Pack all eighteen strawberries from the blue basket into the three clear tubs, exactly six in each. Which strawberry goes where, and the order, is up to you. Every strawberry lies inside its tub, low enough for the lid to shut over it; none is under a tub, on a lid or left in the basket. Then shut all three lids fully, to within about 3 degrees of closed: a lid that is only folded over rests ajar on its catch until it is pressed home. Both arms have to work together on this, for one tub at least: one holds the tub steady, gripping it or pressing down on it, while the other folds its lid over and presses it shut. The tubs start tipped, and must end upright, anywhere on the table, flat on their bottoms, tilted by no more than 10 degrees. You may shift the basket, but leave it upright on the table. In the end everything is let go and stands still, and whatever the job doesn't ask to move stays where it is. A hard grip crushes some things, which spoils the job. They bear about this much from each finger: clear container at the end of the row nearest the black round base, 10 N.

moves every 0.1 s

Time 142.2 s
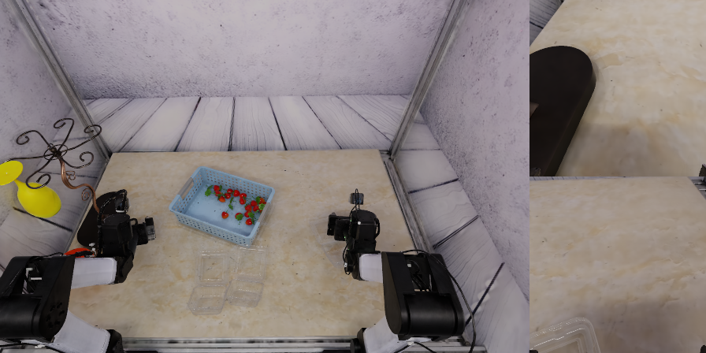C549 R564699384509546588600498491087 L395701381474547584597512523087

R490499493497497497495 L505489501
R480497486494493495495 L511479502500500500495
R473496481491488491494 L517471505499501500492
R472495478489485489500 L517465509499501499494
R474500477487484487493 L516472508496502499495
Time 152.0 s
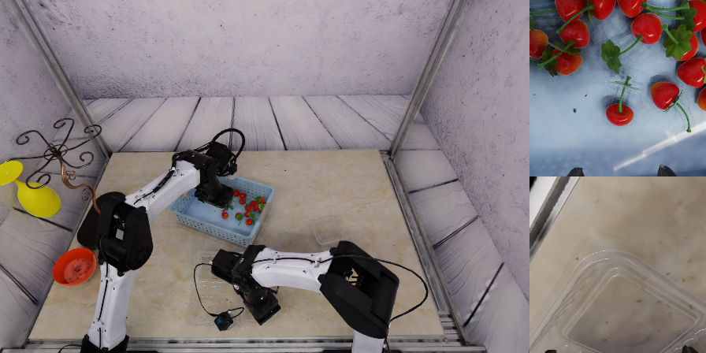C549 R492711320502600499439502579067 L463698393510597520588501453040

R500444502
R504450500
R507457498
R508463498
R507466498
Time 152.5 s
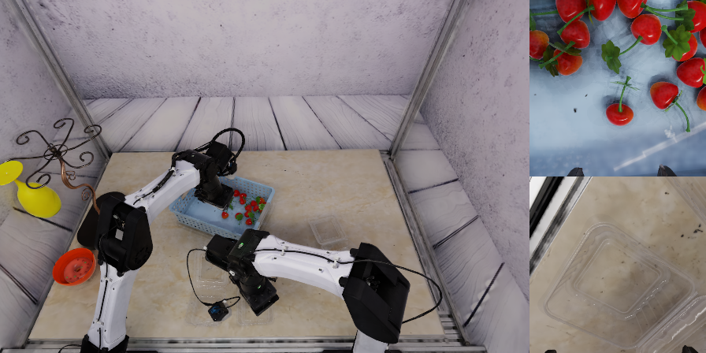C549 R491697320501600499439502579067 L463698393510597520588501453040

R506469499
R505472499
R504475500
R504476500
R503477500
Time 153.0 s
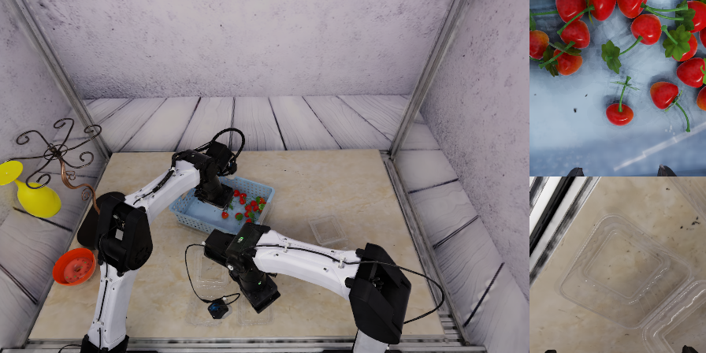C549 R492692320503600498439504579067 L463698393510597520588501453040

R502476501501499502500
R502476501502499503500
R502479501502499503500
R502483501501499502500
R502485501501499502500
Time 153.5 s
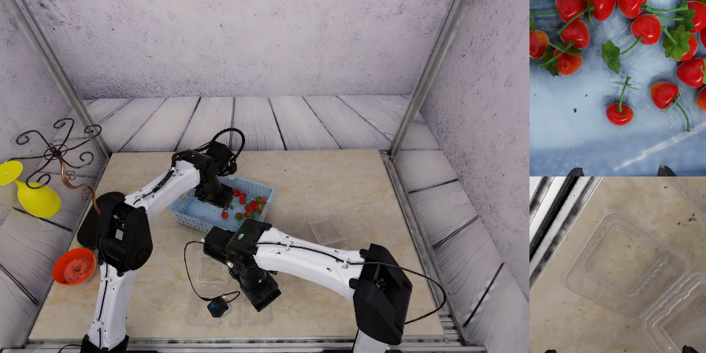C549 R492689320503600498439504579067 L463698393510597520588501453040

R501485501501499503500
R501487501501499503500
R501487501502499503500
R500488501502499503500
R500491501
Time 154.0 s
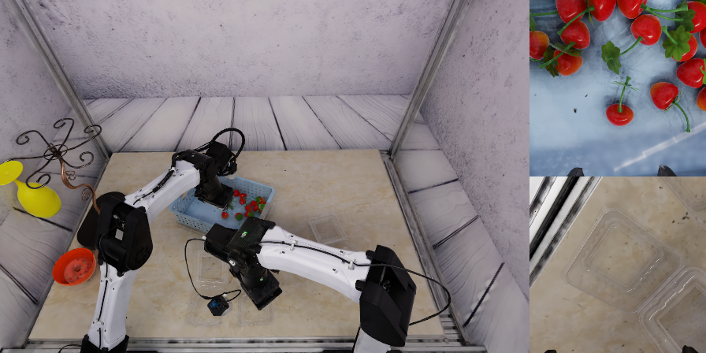C549 R492686320501600499439501579067 L463698393510597521588501453040

R500496501
hold
hold
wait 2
L501515504
L503529507
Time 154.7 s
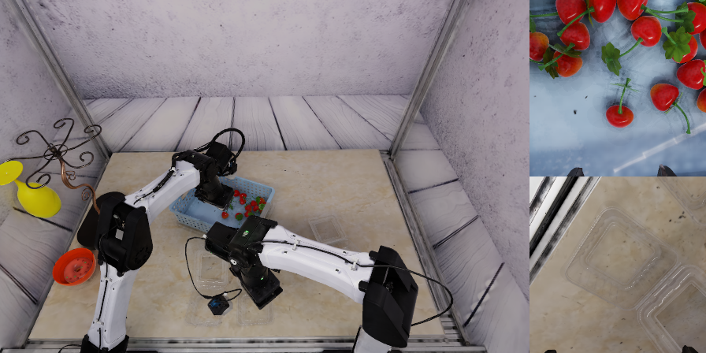C549 R493685320501600500438501579067 L464699393511597521588501453040

L504541508
L505548509
L504550509
L503548507
L502534505
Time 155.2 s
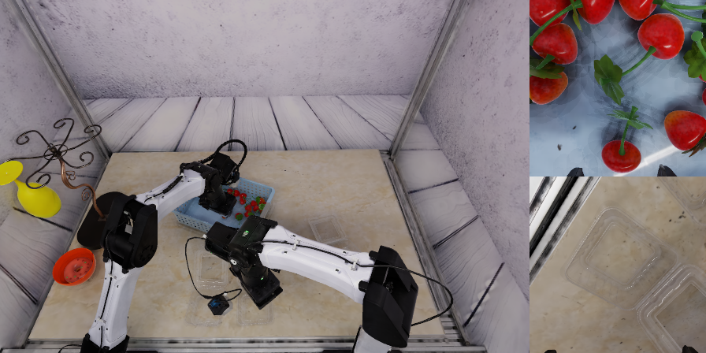C549 R493685320501600500438501579067 L464711395510597521588501453040

L502522504
L502515503
L501514501
L500515500
L500515499
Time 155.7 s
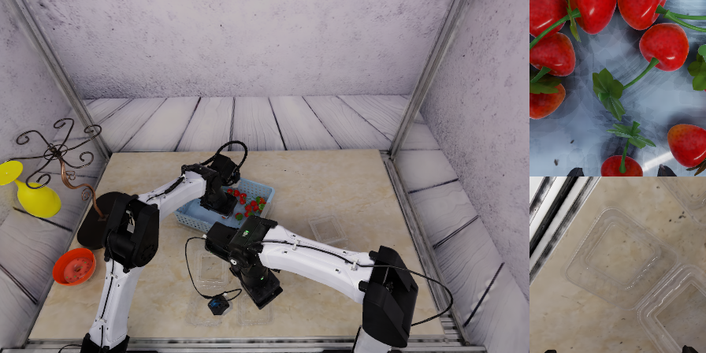C549 R493685320501600500438501579067 L465713396511597523588501453040

L500514499498499501471
L500509499498499501471
L500503500500500500485
L500500500500500500490
L500500500500500500490
L500500500500500500490
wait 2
L499493499
L499486498
L498475496
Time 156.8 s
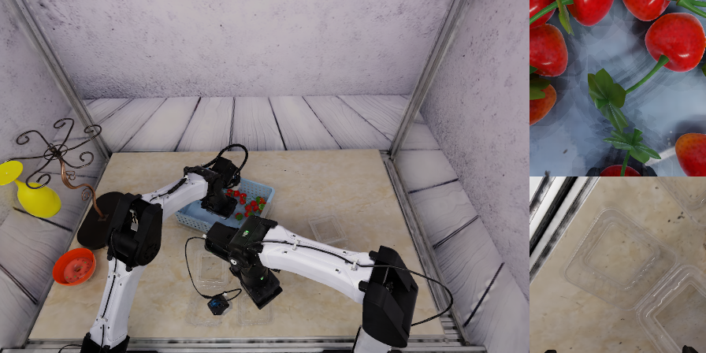C549 R492685320500600500438500579067 L465715396510597520589501454021

L497464494
L494446490
L493430486
L491420483503500498490
L491417481504500498490
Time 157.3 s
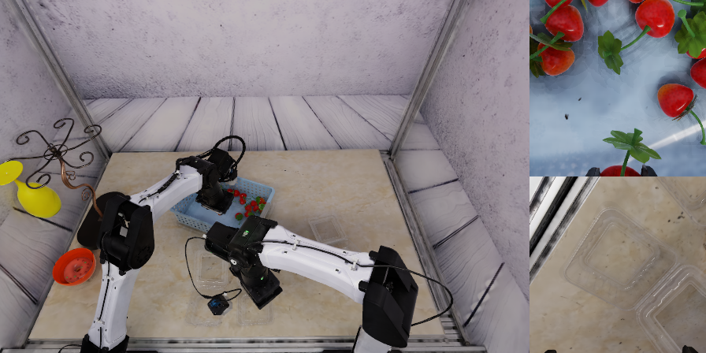C549 R492685320500600500438500579067 L463701392509598519589500454021

L492439484503500499490
L494463487
L495481491
L497487494
L498486497
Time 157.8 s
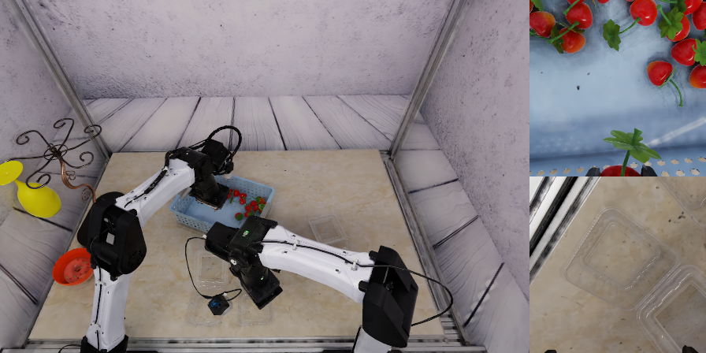C549 R492685320501600500438500579067 L461693389510598519589500454021

L498486498
L499486499
L500486500503500498490
L500486502503500498490
L500491502
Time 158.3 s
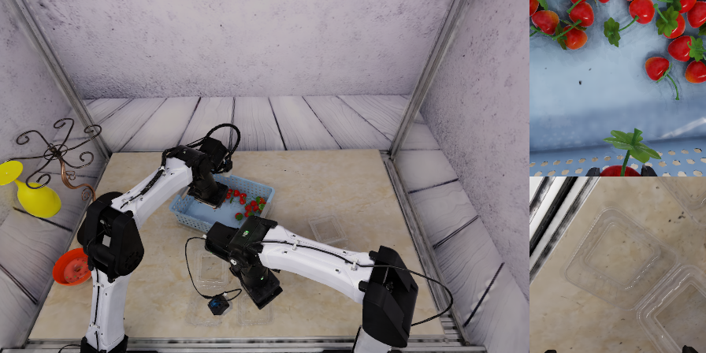C549 R492685320501600500438500579067 L461689388510597521589500454021

L501497501
L501503500
L500504500
L500504500
L500504500
L501504500
L500504500
L500504500
L500503500
L500503500
R498495509 L488503494499497500490
R496489519 L476503489498494500490
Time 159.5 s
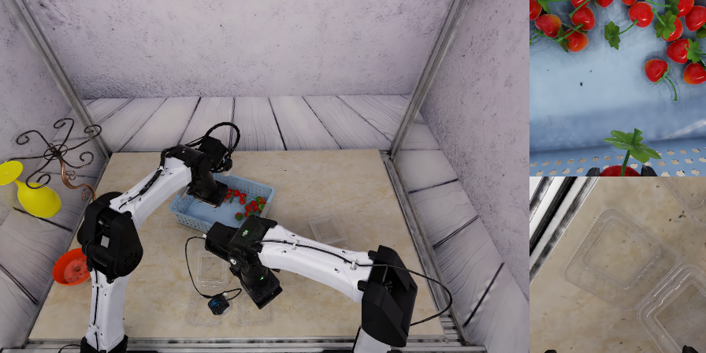C549 R492686321501600499439501579067 L460690387510597520589500454021

R493486528501507501500 L466501484498489499490
R492483530503512503500 L462491486500484497490
R494485529503516503495 L463487487502481496490
R494487529503519503495 L466488485502481496490
R493489531504520503495 L468493482501481496490
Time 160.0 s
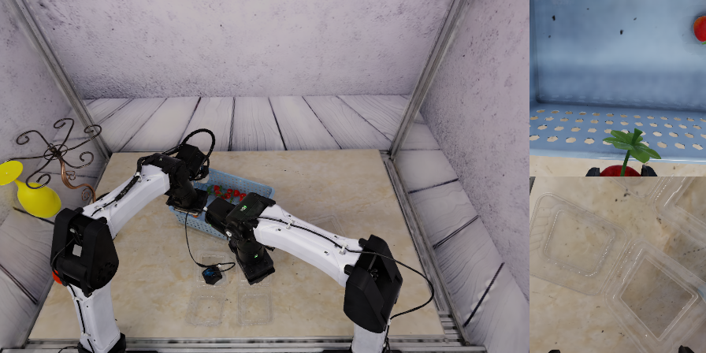C549 R489682334498600503453497588062 L446689380508598519596498471021

R493490532504521504500 L469495479500481497490
R493490532504521504500 L470496477499481497490
R492490534505521505500 L472495475500482497490
R491491534505521505495 L475495471500483497490
R490492534505520505495 L478495468500483497490
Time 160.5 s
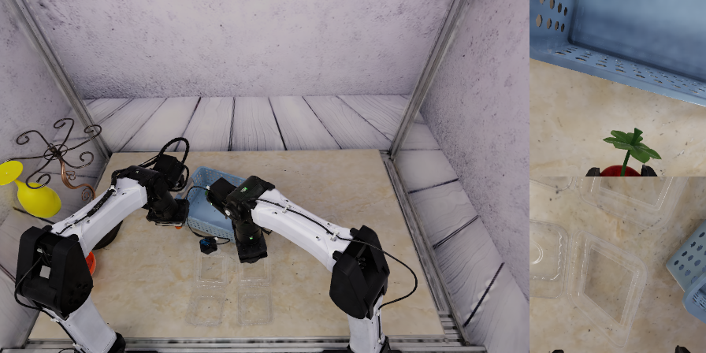C549 R487680346496600507477492597058 L435689369506598518600495492021

R489493536505520506500 L483495467499485497490
R488493537506520506500 L486496465499486497490
R489493537506520506500 L490498463498488497490
R488493537506520506500 L493499460498489497490
R488493537506520507494 L499499459497491497490
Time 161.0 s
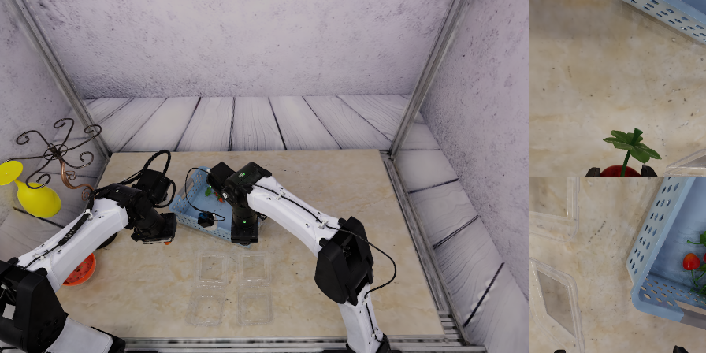C549 R484680359493599513501487599056 L431687355507598520599492506021

R489494538506520507494 L503500458496493498490
R490496537506520507495 L509501458496496498490
R489498538506519507500 L511502458495498499490
R489500537507519507500 L514502459495500499490
R488502538507519508500 L517502461495501499490
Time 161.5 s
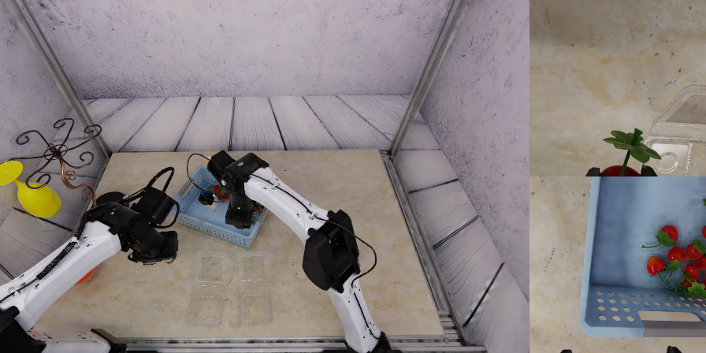C549 R482683372492598518525484596050 L436686341510598518599489505021

R488504537507519508500 L520503463494503499490
R488505538507518508500 L521503465494504500490
R488508537508518509494 L523503468494504500490
R488510536508518509494 L524503470495505501490
R489512532507514508495 L523503474495504501490
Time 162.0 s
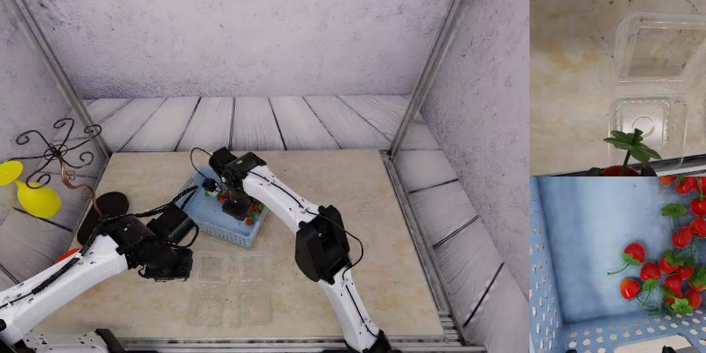C549 R479688383490596524545482588044 L448686329513598513599487494021

R490513528506510506500 L521502479496502501490
R491512524505507505500 L517502484496501501490
R492505519505505504500 L511500491497499501490
R493502516505503503500 L509498494498499501490
R493501515505502503500 L509497495
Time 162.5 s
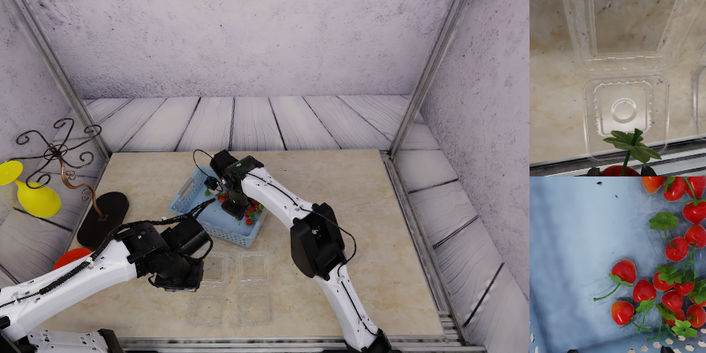C549 R478695388490596526551483584043 L454687323513599510599488491021

R493502515505502503500 L510498494499500501490
R494502514504502503500 L508498495499500501490
R495502514504501502500 L507498496
R495503513504501502500 L507498497499500501490
R494502513504501502500 L508498496
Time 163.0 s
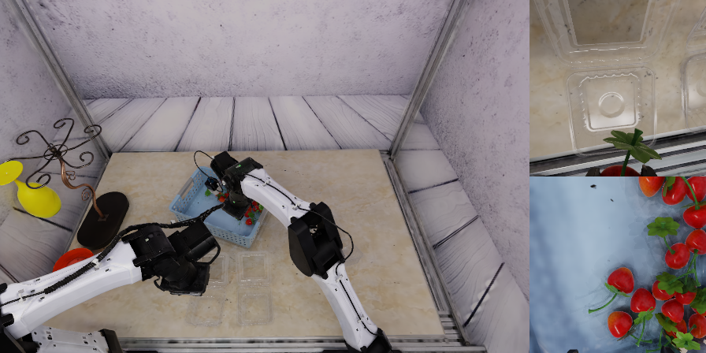C549 R478698389490596526552482584043 L458686321514599509599487489021

R494500512504501503500 L506498497
R495498511504501502500 L503498498
R495495510504501502500 L501498500
R495495509504501502500 L500498501
R495495509504501502500 L500498501
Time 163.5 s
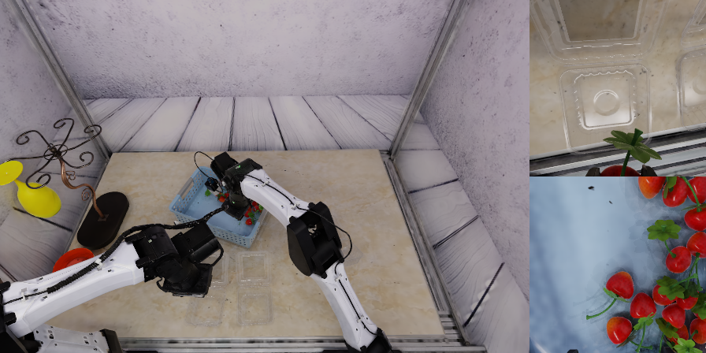C549 R478699390490596527552482584043 L459686320514599508599487489021

R495494509504501502500
R496494508504501502500
R497496506503500502500
R499498503
R500499501
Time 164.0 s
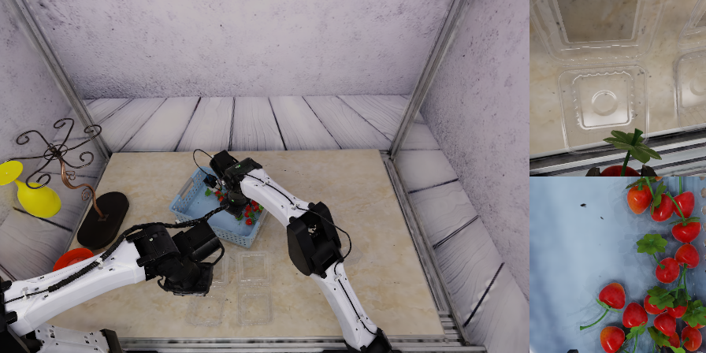C549 R476698392488595530552480583043 L459686321514599508599487490021

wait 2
R501500498
R501500498
R501500498
R501500498
hold
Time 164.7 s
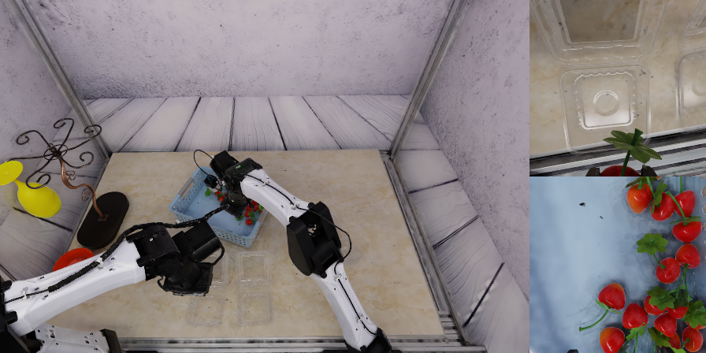C549 R476698392488595530552480583043 L459686321513599508599488490021

R500497499
R500497500
R500497500
R498512502500500500493 L501511498500502500490
R496526505500500500493 L502523496500504500490
R496525505 L501523496500504500490
R496532508 L500529495499504500490
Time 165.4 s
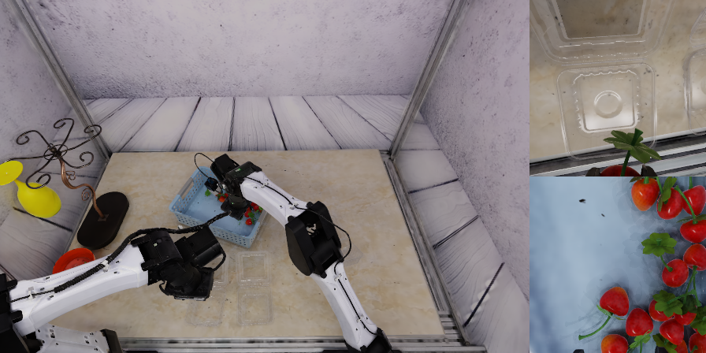C549 R476702393488595530553480583037 L459690320512599508599489488021

R495540510 L503530497500504499490
R497546510 L503536497500504499490
R497547510 L503538497500503499490
R497533507 L503535499
R496519506 L504532500501502497490
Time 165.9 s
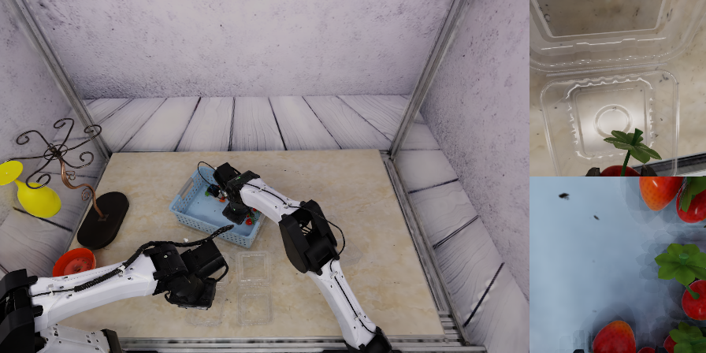C549 R476713395489595530553480582037 L459703318511599507599490486021

R497511503 L504528499501501497490
R497510502 L504526497
R498511501 L503522495
R498511500 L502520493
R499511500499500500474 L501518491
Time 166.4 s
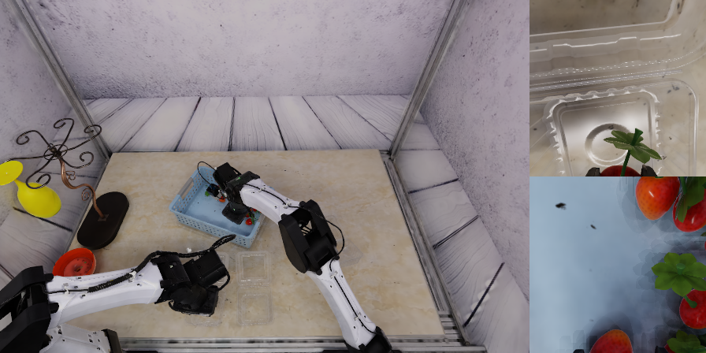C549 R476714396488594531553480582030 L460710317513599508598489484021

R500509499499500499474 L500516489
R500505499499500500487 L499515488
R500503499499500500491 L498513487
R501495497499500500491 L497512486
R501489495499500500491 L496511486
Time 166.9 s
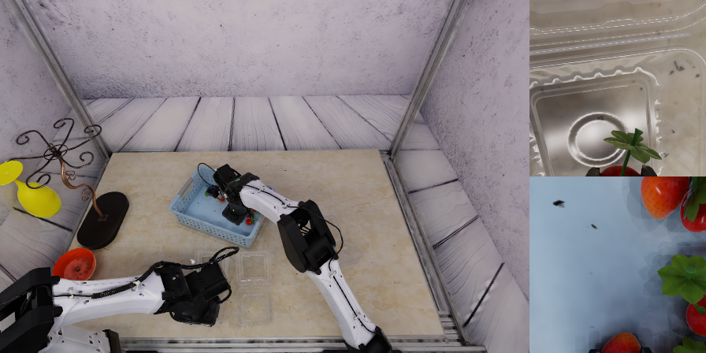C549 R475715396488594531553480582020 L460714312513599507598488483021

R502478492 L496508490
R503467489 L496505495
R505453485 L497503499
R508440482 L496503499
R507434485 L496503499
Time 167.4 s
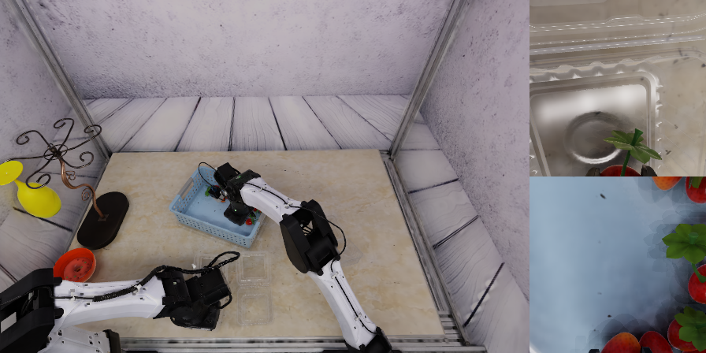C549 R478711393491596527552482583020 L461715311513599507598488484021

R506428486504500503490 L495503498
R507429485504500503490 L496502499
R506440485503500502490 L498501500
R504454488503500502490 L499500500500500500514
R501466492502500502490 L500501500500500500511
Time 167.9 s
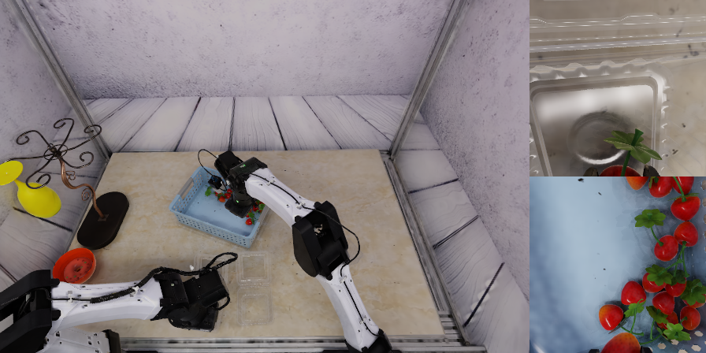C549 R481696390490595528553481583020 L460716310513599508598488485028

R499474493 L499501500500500500508
R498475495503500502490 L499500500
R497475496503500503490
R497475496503500503490
R497476497503500503490
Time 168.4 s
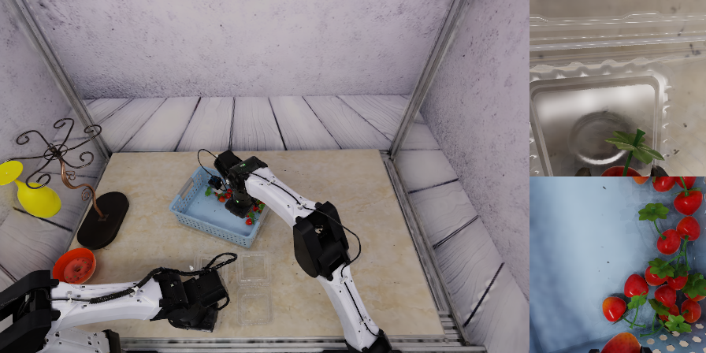C549 R481694388490596527552481583020 L460716310514599508598488485032

R497479499503500503490
R499488500 L500493500
L500486500
R501505499 L501475500
R501506500 L502465501
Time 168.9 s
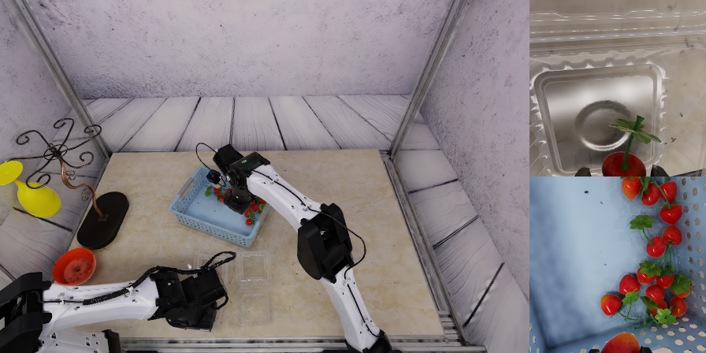C549 R480688388487594531553480583020 L459712310514599508598487485032

R501506500 L502457501
R501506500 L499456500
R501505500 L495460499499501503500
R501505500 L493474498498501504500
R501505500 L492479498498501504500
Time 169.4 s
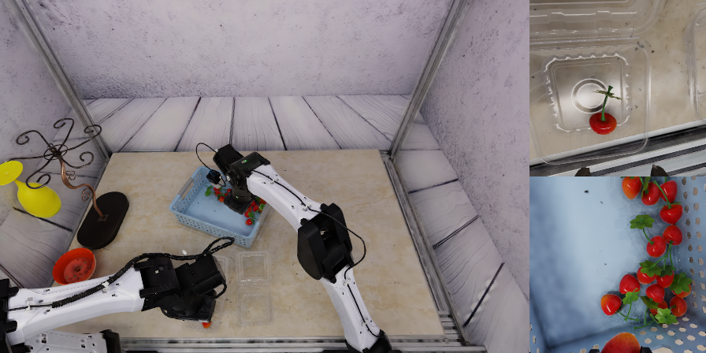C549 R480688388488594531553480583020 L461698311516598509598486485032

R501505500 L493481499498501504500
R501505500 L496478501
R501505500 L497478502
R500504500 L497481502
R500503501 L497484501
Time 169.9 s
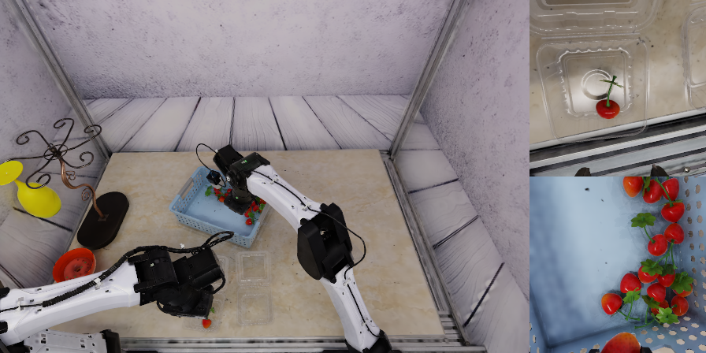C549 R480689388488595530553480583020 L460692311514599508598488485032

R500503501 L498485501
R500503501 L499486501
R499503501 L499485502
R499503500 L500486502
R499502501 L500489502
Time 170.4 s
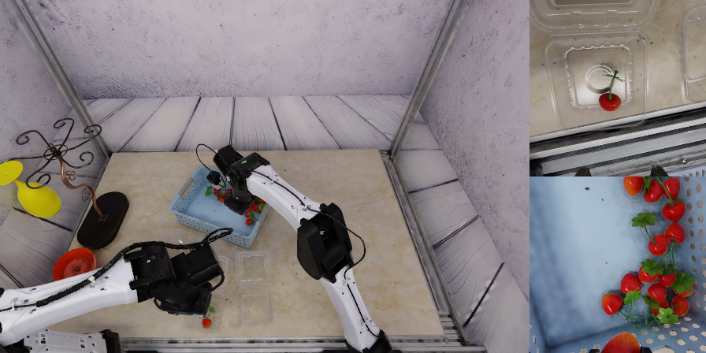C549 R480689388488595530553481583020 L459688311513599507598488485032

L500492502
L500493502
L501493503
R499498501 L502493503
R500497501 L502495502
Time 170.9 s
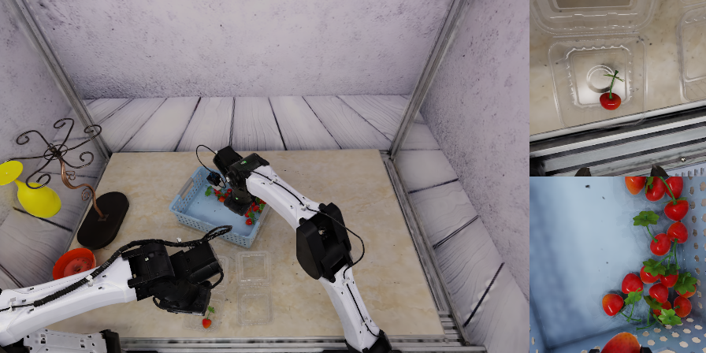C549 R480690388489595529553481583020 L459687311513599508598488485032

R500497501 L501498501
R499497501
R499497500
R499498500
R500498501
R500498501
R500498500
R510495496500503500490 L504499510
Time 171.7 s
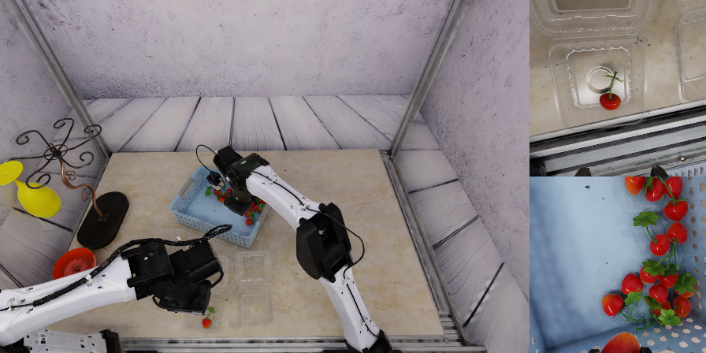C549 R480690388488595529553481583020 L459686312513599508598488484032

R522492491499507500490 L506497520
R530490487498514501490 L508498528500501499500
R535482486498520502490 L510500529500503499500
R535478489499525502490 L511501528500505498500
R536481488498527501490 L513500529501506497500
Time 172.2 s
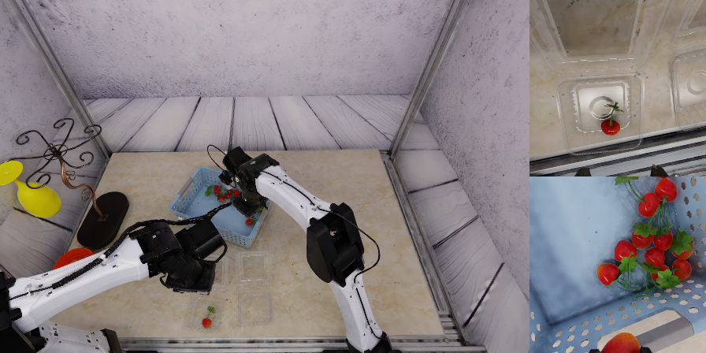C549 R489688384492596528567484573020 L461685323513599508598488486032

R538488484497528500490 L513501530501507497500
R541492482496529499490 L513501530501507497500
R541492481496529498490 L514502531501508497500
R540490483497530498490 L514502531501508497500
R540491482498530498490 L514502531502509497500
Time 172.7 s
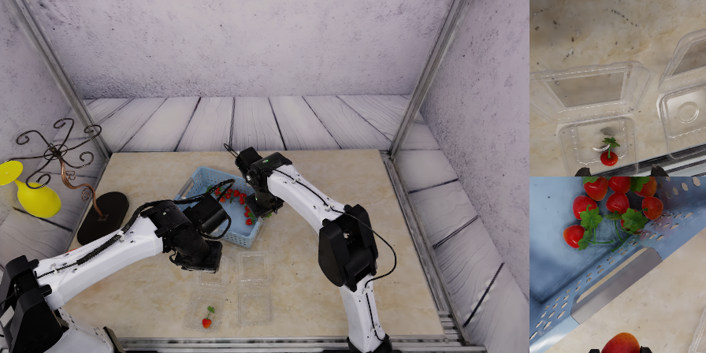C549 R501687380501597524587487548020 L464684335516598509597486480032

R541493481498530498490 L514502531502509497500
R542493481498529497490 L514503531502509497500
R541493482499529497490 L514503532502510497500
R541494482499529497490 L514504532502510497500
R541495481500529496490 L514504531502510497500
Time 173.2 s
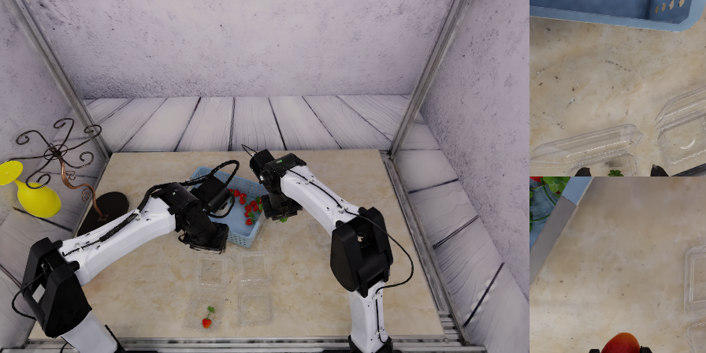C549 R513686375509598520598487516020 L467684348519598510595485471032

R540495481500529496490 L515505531502511497500
R540494481500529496490 L515506531503511497500
R540494481500529496490 L514507531503511497500
R540495480500529495490 L514508531503511497500
R540496479501529494490 L514509532503512496500
